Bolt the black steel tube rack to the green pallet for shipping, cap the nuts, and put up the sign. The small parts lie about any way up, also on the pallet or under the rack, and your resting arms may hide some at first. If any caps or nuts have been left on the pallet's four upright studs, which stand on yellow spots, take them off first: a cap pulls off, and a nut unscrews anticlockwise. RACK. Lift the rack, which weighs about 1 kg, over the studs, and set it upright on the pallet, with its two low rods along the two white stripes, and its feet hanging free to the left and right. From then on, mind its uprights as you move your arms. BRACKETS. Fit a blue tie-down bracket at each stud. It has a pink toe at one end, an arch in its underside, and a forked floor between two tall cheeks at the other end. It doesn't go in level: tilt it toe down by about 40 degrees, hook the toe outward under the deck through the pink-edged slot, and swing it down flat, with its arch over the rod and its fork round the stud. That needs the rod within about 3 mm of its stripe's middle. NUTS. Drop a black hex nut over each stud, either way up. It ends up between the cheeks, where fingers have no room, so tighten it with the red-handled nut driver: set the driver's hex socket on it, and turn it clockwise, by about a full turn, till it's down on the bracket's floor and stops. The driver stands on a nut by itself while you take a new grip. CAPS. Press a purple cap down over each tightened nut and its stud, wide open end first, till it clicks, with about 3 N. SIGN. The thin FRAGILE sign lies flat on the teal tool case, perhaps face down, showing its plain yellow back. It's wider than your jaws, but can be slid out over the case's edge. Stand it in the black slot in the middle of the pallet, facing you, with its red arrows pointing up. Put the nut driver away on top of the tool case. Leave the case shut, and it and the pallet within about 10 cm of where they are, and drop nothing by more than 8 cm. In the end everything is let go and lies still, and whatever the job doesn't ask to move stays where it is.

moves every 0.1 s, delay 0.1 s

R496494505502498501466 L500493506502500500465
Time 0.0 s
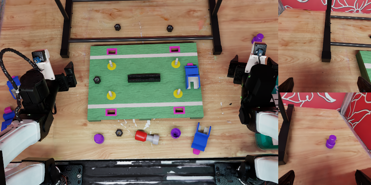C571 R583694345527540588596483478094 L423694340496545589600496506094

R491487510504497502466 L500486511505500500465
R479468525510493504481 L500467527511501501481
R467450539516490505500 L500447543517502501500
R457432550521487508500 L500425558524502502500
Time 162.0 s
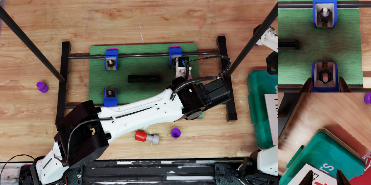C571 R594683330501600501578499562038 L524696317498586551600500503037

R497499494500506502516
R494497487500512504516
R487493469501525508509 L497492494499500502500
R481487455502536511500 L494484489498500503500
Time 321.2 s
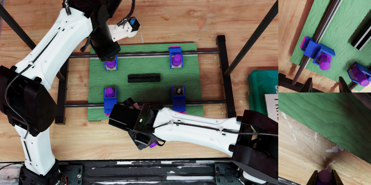C571 R498706284498599511582495557022 L468683343504600505551502414037

R491479516539498514490
R494483515537500514490
R494484516534503514490
R493482516532504515490
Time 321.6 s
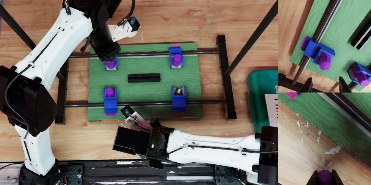C571 R497704284487590542579484559022 L468683343504600505551502414037

R493480514529505516490
R494479513527505517490
R494478512526506518490
R495477512526506519490
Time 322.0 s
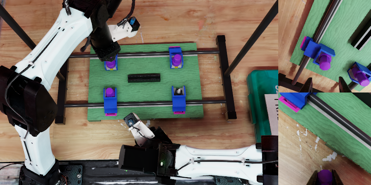C571 R496704286480578560581479555022 L468683343504600505551502414037

R496476511526508520490
R496474510526508522490
R497471509526510525490
R499470509526511527490
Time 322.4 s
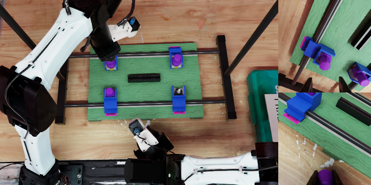C571 R496702287471557577586480547022 L468683343504600505551502414037

R503470507527514530490
R507471505528516533490
R511479502526516533490
R514484500522516533490
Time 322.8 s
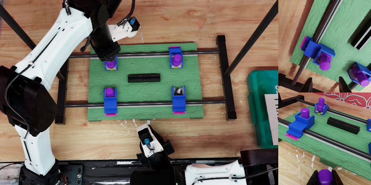C571 R497699287468530590593490536022 L468683343504600505551502414037

R511493500515512524490
R508501500509508516490
R506505500506505509490
R507509500504503504490
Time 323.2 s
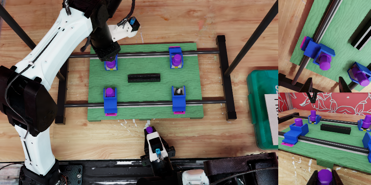C571 R499702287471517594596500530022 L468683343504600505551502414037

R506504500503503502490
R505501500
R505502500
R505502500
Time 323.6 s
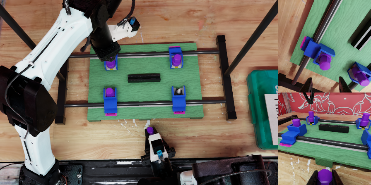C571 R499703287472514595596503527022 L468683343504600505551502414037

R505502500
R505502500
R505502500
R504502500
R504502500
R503502499
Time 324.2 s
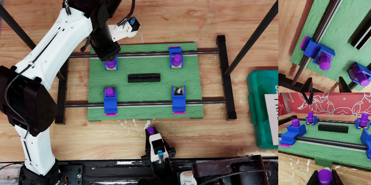C571 R500703287473513595596503527022 L468683343504600505551502414037

R503502500
R502502500
hold
hold
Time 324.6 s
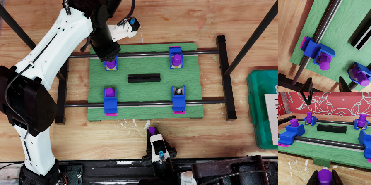C571 R501703287474512596597502526022 L468683343504600505551502414037

hold
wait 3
R499501499500498500521 L500500500500500500469
R498502498500498500521 L500500500500500500469
R497500498500499501515 L500500500500500500485
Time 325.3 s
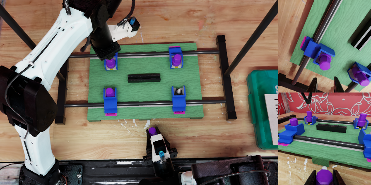C571 R502704287473513596596500527034 L468683343504600505551502414012

R492493498500500505500
R501493495501501500500 L499505500499500501500
R508492492502501495500 L499511499498500503500
R510487488502501495500 L498517499497500504500
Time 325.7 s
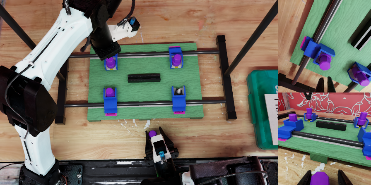C571 R503705287473514595596496528041 L468683343504600505551502414003

R511482487503502498500 L497522500496500505500
R507477487503503503500 L497526500496500504500
R505473487504503506500 L497529500496500504500
R499473486503503511500 L497528500497500503500
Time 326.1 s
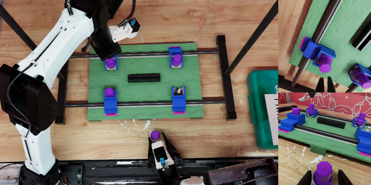C571 R505705282472518594595490530041 L468685343503600504551502414003

R495474485502502514500 L498525501498500503500
R494477491503502514500 L498525502498500503500
R498483497504501510500 L498525502499500503500
R500486501505501506500 L497525501498500503500
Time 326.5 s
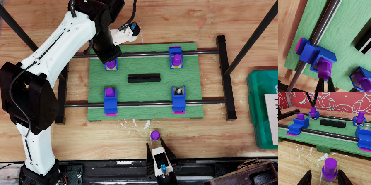C571 R503701277472518594596498528041 L468690343503600503551501414003

R498485501505500506500 L497525499498500503500
R496485500505500506500 L497520500498500503500
R495485500505500506500 L497517500498500503500
R495486500505500505500 L497515500498500503500
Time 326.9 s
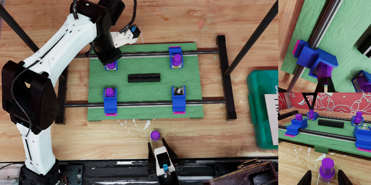C571 R504701277473517595596499528041 L467692343502600503551501414003

R495488499503500504500 L497515500498500503500
R495492499502500503500 L497515500498500502500
R498495499 L497515500498500502500
R499498499 L497515499498500502500
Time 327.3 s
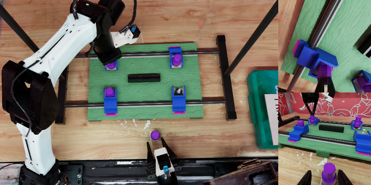C571 R503698277473513595596501528041 L467692343502600503551501414003

L498515498497500503500
L498515497497500503500
L498515498497500502500
L497515498497500502500
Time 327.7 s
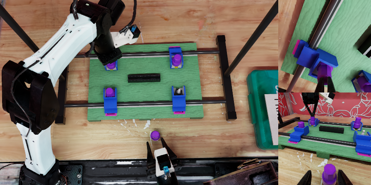C571 R503698277472512595596502528041 L467692343502600503551501414003

R503505501491504497500 L497498496497500502500
R506509502482508495500 L496481493497500501500
R508509503470514494500 L498471497499500500500
R512508504461519494500 L500463501501500499500
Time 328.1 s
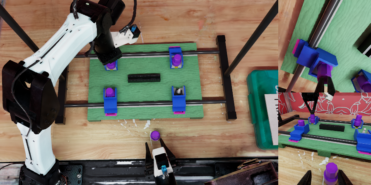C571 R502698277476523594597503524041 L467690343502600502551501414003

R513504503454523495500 L500471501
R513504500450524496500 L499483497
R513504494446523497500 L497494493497501501500
R513502490443523499500 L497497494497501501500
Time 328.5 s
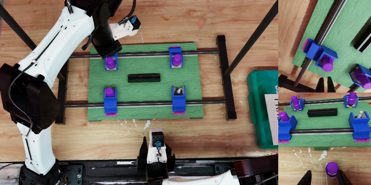C571 R501694280496561579599511497041 L468684345503600505551503414003

R510498486441522502500 L498497496
R506493483440521505500 L499497497
R502490485442519508500 L500497498
R498488486445517511500 L500497499
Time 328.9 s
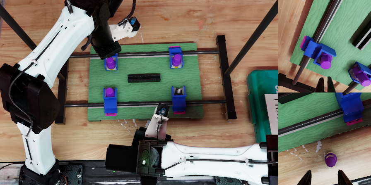C571 R502690283506592538593509465041 L467683344502600503551502414003

R498495491458513510500 L500498499
R499503494469508508500
R499516492480503504500
R498524491487499502500
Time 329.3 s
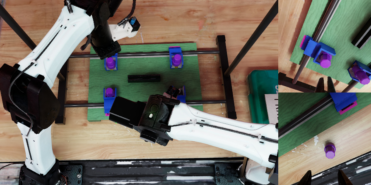C571 R502687285501599510586504449041 L467683343502600503550501414003

R497523491492498501500
R497518494494498501500
R494511496495498502500
R494509497495498502500
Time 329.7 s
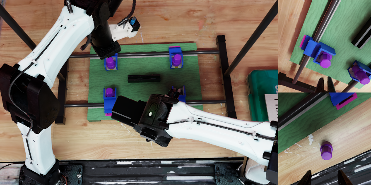C571 R503691284502600505586501449041 L467683343502600503550501414003

R495509496495498502500
R495509497495499502500
R497507497496499501500
R499505499
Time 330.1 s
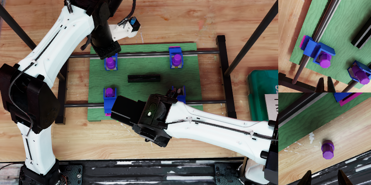C571 R502693283501600502587500450041 L467683343502600503550501414003

R500502499
hold
hold
hold
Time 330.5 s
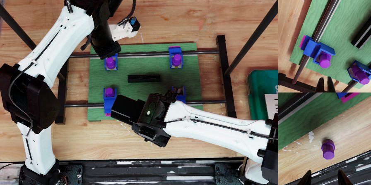C571 R502693283500600500587500451041 L467683343502600503550501414003

hold
R502507501501497501500
R504514501501493501500
R505522501501493501500
R501522502502493503500
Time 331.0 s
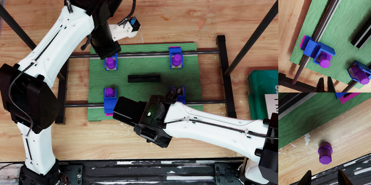C571 R504698282503600499589497454041 L467683343502600503550501414003

R498520503502495503500
R497517503502497502500
R495509504502499502500
R496505503
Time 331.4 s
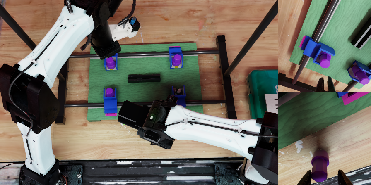C571 R505704282502600500590498457041 L467683343502600503550501414003

R497501503
R498500502
R499499502501500501469
R499499502501500500469
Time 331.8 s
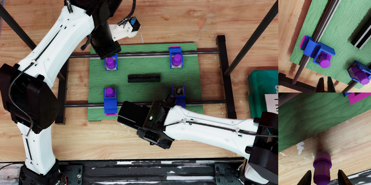C571 R504705282501600500590499457028 L467683343503600503550501414003

R499499502501500500483
R500499501501500500490
R500499501501500500490
R500499501501500500490
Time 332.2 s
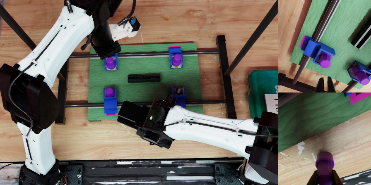C571 R504705282501600500591499457021 L468683343503600503550501414003

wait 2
R504492500500500498490
R507484498499500497490
R511469499499501496490
R512456501499502496490
R517448516499510497490
R523447528499516497490
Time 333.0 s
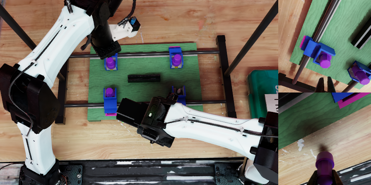C571 R506696284504600500589496455021 L468683343503600503550501414003

R532450545499525497490
R537453554499530498490
R538459557500532500490
R537466556500532501490
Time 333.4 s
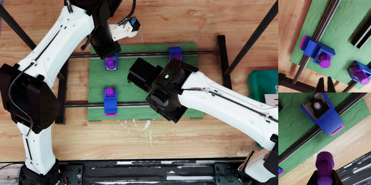C571 R513683301502600500575499434021 L468683343503600503550501414003

R530483542499525500490
R523495531499519500490
R513508515498512500490
R504514507499507500490
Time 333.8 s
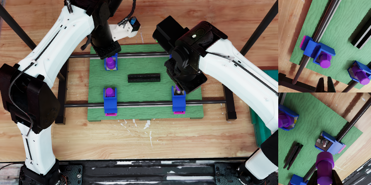C571 R523678317501600502555501416021 L468683344503600503550501414003

R499516502499504501490
R499518500
R498515500
R498513501499502501490
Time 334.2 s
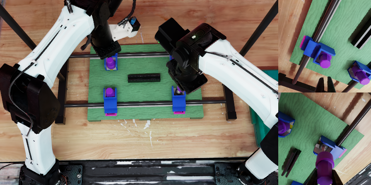C571 R524683317502600500553499415021 L468683344503600503550501414003

R497508501
R497504501
R498503500
R499503499
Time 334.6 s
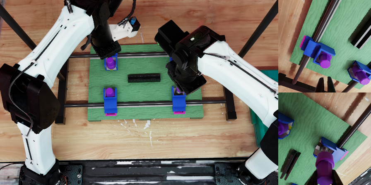C571 R524684318501600501553500415021 L468683344503600503550501414003

R499503499
R499503499
R499503499
R499502499
R499501498
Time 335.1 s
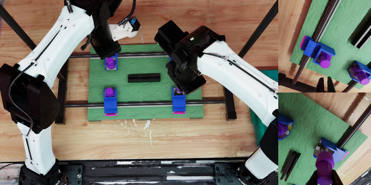C571 R524685318501600500552500414021 L468683344503600503550501414003

hold
hold
hold
hold
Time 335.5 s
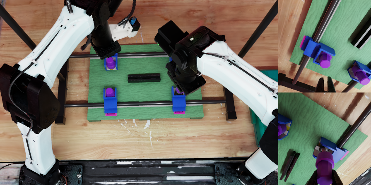C571 R524685318501600500551499414021 L468683344503600503550501414003

R498503501501500499490
R497506502502500497490
R497510501502500497490
R498513501502500497490
R499509500502499497490
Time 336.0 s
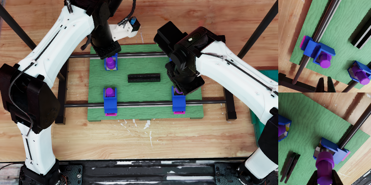C571 R523687318501600499550499413021 L468683344503600503550501414003

R499504502503499498490
R499501503503499498490
R500500502502499498490
R500500501502499498490
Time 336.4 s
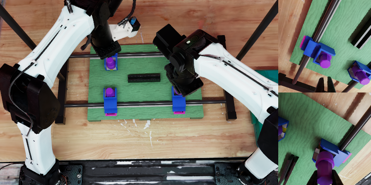C571 R523689318501600500550499413022 L468683344503600503550501414003

R500500501502499498490
R500500501502499498490
hold
hold
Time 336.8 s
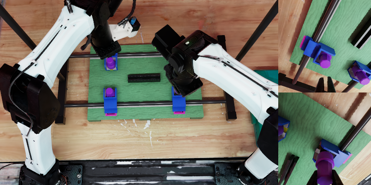C571 R523688318503600501550500414022 L468683344503600503550501414003

hold
hold
hold
R499503500
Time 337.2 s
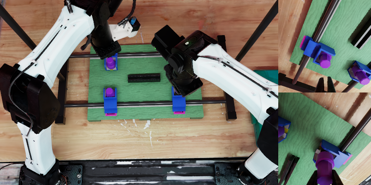C571 R523688318503600502550500414022 L468683344503600503550501414003

R499505500
R499508500
R500510500
R500511500
R500514501
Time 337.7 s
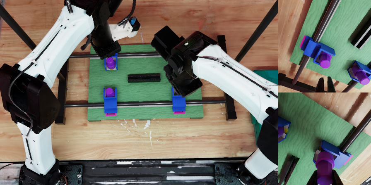C571 R523689318503600502550500414022 L468683344503600503550501414003

R500517500
R500521500
R500524500
R500528500
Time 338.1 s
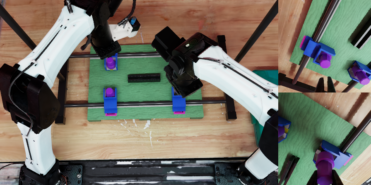C571 R523689318502600504551502414022 L468683344503600503550501414003

R500531500
R501530499497500498490
R502522498497500499490
R502522498497500499490
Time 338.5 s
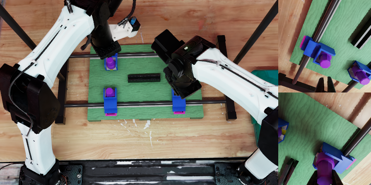C571 R523692318502600504551503414021 L468683344503600503550501414003

R501522498496500498490
R501522498496500498490
R501522498496500498490
R501522498496500498490
R501522498496500498490
R501522498496500498490
R502518498496500498490
R502515497496500498490
R502511497496500498490
R502507497496500498490
R502503498496500498490
R502499498496500498490
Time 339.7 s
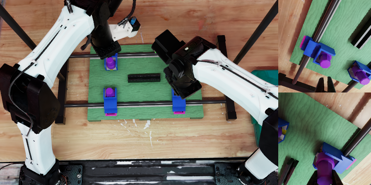C571 R523692318502600504551503414021 L468683344503600503550501414003

R502495498497500499490
R502491498497500499490
R502487498
R502483498
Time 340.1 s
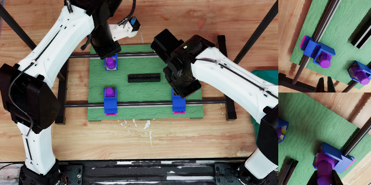C571 R523691319503600503551501414021 L468683344503600503550501414003

R502482497
R502482497
R502481498
R501479498
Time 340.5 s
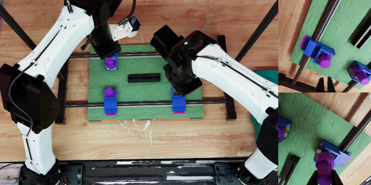C571 R523687319504600502551500414021 L468683344503600503550501414003

R501488499
R502498498
R502503497
R502502497
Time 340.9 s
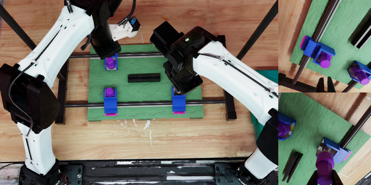C571 R522685319504600503551500414021 L468683344503600503550501414003

R502501498
R501501498
R501501498
R501501498
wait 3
R499503499
R498506499500500500490
R499509499
R498510500
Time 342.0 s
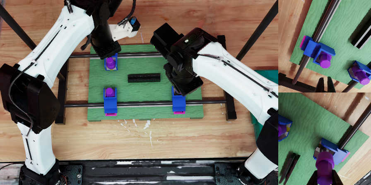C571 R523687318505600501551498414021 L468683344503600503550501414003

R497507502
R496503503
R496501503
R497500503
